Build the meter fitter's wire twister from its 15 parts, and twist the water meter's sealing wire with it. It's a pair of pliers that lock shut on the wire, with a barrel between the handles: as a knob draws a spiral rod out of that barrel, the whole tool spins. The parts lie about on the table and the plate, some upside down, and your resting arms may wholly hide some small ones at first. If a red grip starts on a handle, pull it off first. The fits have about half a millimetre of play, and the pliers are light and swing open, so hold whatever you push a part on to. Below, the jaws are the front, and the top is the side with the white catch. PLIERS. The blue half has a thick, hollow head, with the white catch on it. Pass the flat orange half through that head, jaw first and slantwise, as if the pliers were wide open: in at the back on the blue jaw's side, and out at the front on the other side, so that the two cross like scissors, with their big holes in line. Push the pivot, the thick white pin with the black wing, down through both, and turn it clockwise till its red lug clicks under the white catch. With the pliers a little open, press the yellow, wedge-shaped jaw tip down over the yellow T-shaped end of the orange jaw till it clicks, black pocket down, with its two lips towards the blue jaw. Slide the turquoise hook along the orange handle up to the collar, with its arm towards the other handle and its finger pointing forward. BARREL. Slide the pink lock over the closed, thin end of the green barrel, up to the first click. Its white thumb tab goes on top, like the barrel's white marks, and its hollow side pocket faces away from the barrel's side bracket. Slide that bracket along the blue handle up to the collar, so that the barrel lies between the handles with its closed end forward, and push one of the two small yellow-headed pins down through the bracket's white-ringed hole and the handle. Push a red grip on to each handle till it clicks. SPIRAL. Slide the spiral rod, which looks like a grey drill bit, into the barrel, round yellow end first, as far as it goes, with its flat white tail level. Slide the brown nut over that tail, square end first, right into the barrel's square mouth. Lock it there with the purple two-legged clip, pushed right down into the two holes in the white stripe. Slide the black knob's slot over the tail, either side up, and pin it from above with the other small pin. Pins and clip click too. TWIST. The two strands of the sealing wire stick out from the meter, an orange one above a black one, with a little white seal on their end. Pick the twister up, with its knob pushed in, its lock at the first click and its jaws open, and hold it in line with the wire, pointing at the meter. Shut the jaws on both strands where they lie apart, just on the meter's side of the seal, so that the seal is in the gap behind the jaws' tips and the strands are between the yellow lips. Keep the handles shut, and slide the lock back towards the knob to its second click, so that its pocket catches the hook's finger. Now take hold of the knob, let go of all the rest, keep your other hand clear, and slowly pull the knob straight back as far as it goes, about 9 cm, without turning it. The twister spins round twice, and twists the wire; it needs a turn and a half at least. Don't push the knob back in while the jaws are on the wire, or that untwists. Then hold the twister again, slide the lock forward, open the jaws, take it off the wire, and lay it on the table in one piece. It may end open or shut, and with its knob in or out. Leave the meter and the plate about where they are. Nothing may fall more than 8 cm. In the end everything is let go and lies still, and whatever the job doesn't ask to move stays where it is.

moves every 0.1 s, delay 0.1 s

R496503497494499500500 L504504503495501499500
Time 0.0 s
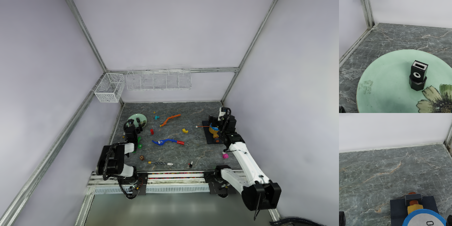C552 R586663366506542591599508490094 L419697372470533590595505530095

R492505493488498500500 L509507507490503498500
R486498488482496500460 L516499515486505497500
R480486485480494500460 L524487523485507496500
R479480479478494500460 L529477521485508495460
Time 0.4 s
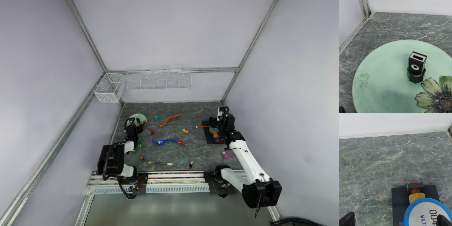C552 R583663365503554584600506493055 L422698376473544586596508526095

R480484473476494499474 L530475514484508495460
R482490465474495499484 L529474503482508495460
R485492459473495498500 L529473496481507495475
R488491454473496497500 L528470488481507495484
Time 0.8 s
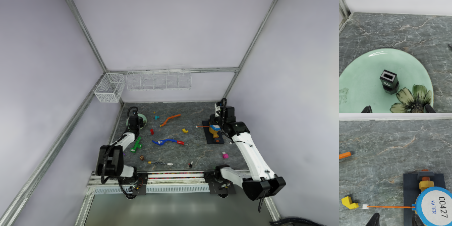C552 R575655359497570572600504501030 L431689382483556581598506516034

R491490450473496496500 L527467481481507496500
R496496459479498496500 L518477481485504497500
R499496459480498496500 L516477475486504497500
R500495457481498495500 L516476471485504497500
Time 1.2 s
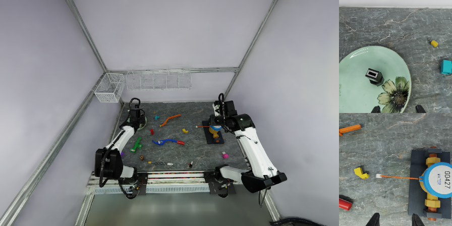C552 R572650348495582557600502506030 L438680379489568573599505510030

R500491464484498496500 L516473474488504497500
R501491469488499496500 L516465472490504497500
R503494474489500496500 L514466466489504498500
R501495479491500497500 L513468465489503498500
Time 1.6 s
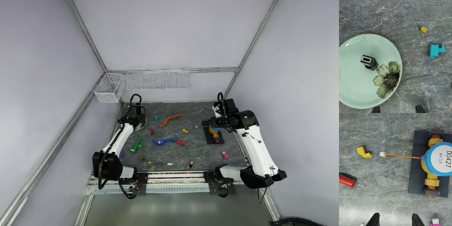C552 R571646341495588547600500510030 L442672373494576565600504505030

R502496486494500498500 L511468461489503498500
R502498491497501499500 L509469457489503498500
R502498495 L508470455488503498500
R502498497 L507469453489503499500
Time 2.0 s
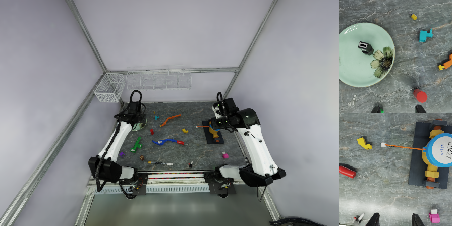C552 R570645339495590544599500511030 L446663365498582557600503501030

R501498497 L506470450489503499500
R501498497 L504472448488503499500
R501498497 L502475450489502499500
R501498497 L500478454490502499500
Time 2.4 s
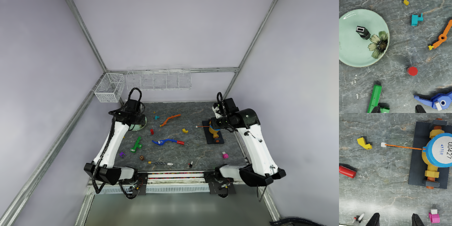C552 R570645339495590544599500510030 L448654354500586550600501497030

R501498498 L500484458491501499500
R501499498 L499486464493501499500
L500487469494501500500
L499488476496501500500
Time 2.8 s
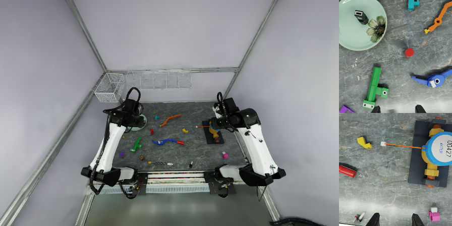C552 R571645338496590544600500510030 L448650345501590544600501495030

L500488480
L499489483
L500488484500500499500
L500488485
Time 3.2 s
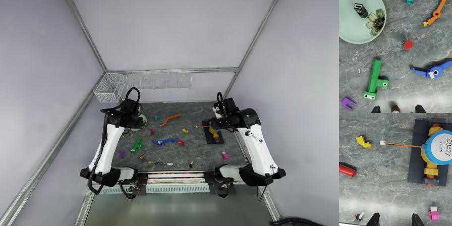C552 R571645338496590543600499509030 L448648342502591542600501494030

L500487485501501499500
L500487486
L500489489
L500492490
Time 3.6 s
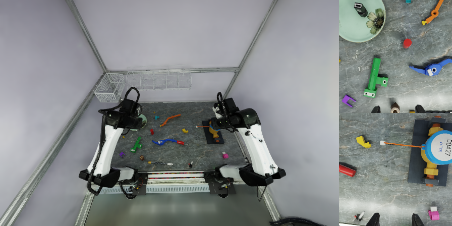C552 R571645338496590543600499509030 L448646340502590543600500494030

L500493491
L500493492
L500493492
L500494494
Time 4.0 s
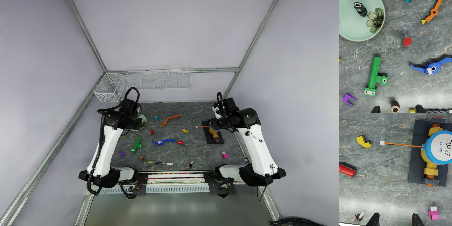C552 R571645338496590543600499509030 L449645339503590543600500493030

L499497495
L500499498
hold
hold
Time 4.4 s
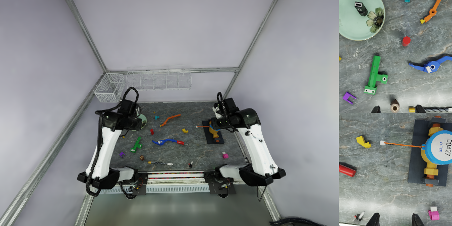C552 R571645338496590543600499509030 L448644337503590543600500493030

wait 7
R491502511503495502500 L505504506499505500500
R481505521506490505500 L511507511499510501500
R472512529507485507500 L517513515498516501500
R466519532507482508500 L521517518498520502500
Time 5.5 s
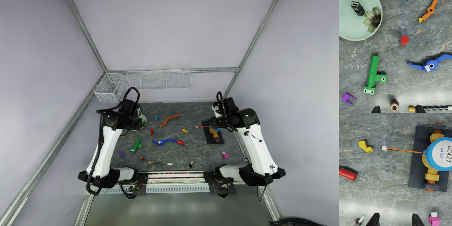C552 R568646342493588546599501514030 L450645339505591542599500488030

R467519531507482508500 L520519517498520502500
R466520530508480509518 L522523517498521502500
R465522529508479510518 L523525517497522502500
R469519524507482509510 L520522515498520502500
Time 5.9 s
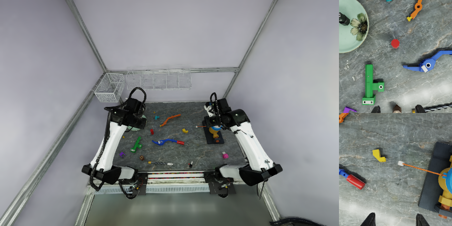C552 R559654350479586547595506531047 L456651344511592538595501470030

R469521522509481509500 L521524515498521502490
R468523521510479509500 L523527514498523501490
R473521516509482508500 L520523511498520501495
R473520513510481509500 L521526511498521501500
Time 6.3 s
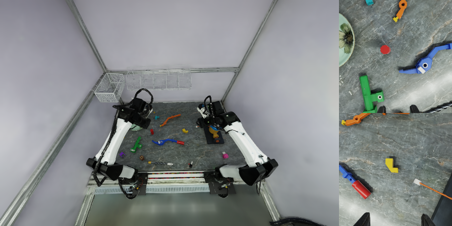C552 R552664355467582546588509547047 L462657348516593532588501452021

R472521513512480510500 L523527511499523500500
R477518509510483508500 L519524508499520500500
R478519506511481509500 L521526508499521500500
R476520505513480510500 L523528508499523499500
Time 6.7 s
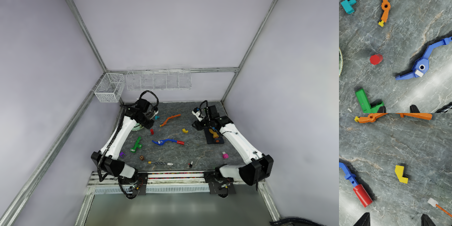C552 R546672357455578544579511561047 L467663350521594528578501437021

R481519502511483509500 L519525505499519499500
R481521498511482509500 L520528505498521499500
R480519497514480510500 L522529504499522499500
R483517496512483509500 L519526503499520498500
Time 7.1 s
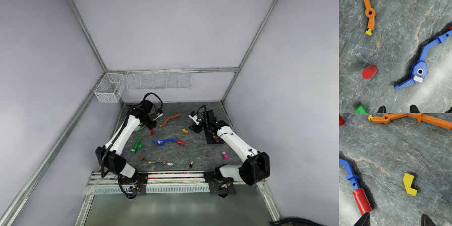C552 R541683357444572541567510573047 L473670352526594523565500424021

R485519491513482509500 L520529501499521498500
R484519489515481510500 L520529501499522497500
R487517488512483509500 L519526500499520498500
R488517484513483510500 L520529498499521497500
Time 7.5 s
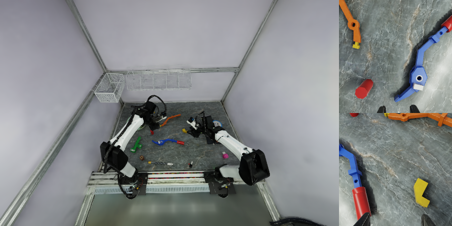C552 R538694353435567536555508583047 L478677353531594517550499413021

R487516483515482511500 L520530497499522497500
R489517482513483510500 L517527496499520496500
R491517477512483510500 L518528495499520496500
R492516476513483510500 L518529494499521496500
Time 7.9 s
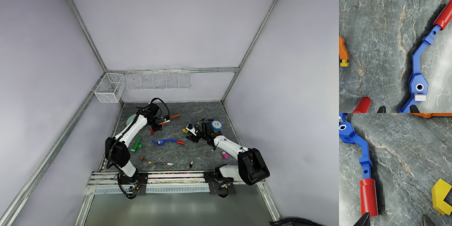C552 R535701348426559533543503590047 L482684353535593511534499406021

R494520473511484509500 L518528493499520496500
R495520471508486508500 L520532491499523495500
R497517473506487508500 L521536489499525494500
R498510480504491506500 L522539486500528492500
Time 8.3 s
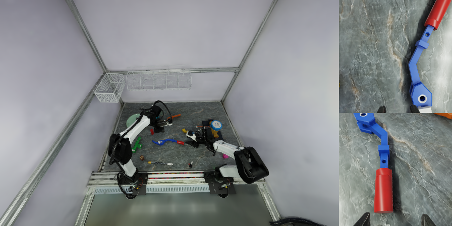C552 R534710340420554527531499595047 L487692352539592505515499401021

R499505487502494505500 L521538485500527492500
R499500492501496504500 L516528487500521493500
R499500492500497504500 L515522488500519493500
R500502491498497503500 L512519487500517493500
